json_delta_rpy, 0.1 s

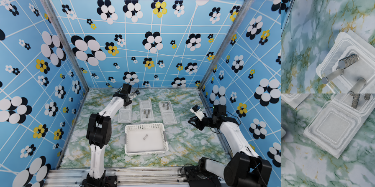R 277 -304 159, 52 48 -71, 61 -79 -9, 29. L 530 133 130, 61 -2 -79, -73 -41 -55, 15. Camera -74 84 878, 66 -7 -75, -10 -99 1

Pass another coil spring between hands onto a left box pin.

{"right": {"position": {"x": -3.0, "y": 11.1, "z": -2.4}, "rotation": {"roll": 0.3, "pitch": 0.8, "yaw": -1.7}}, "left": {"grip": 0.00}}
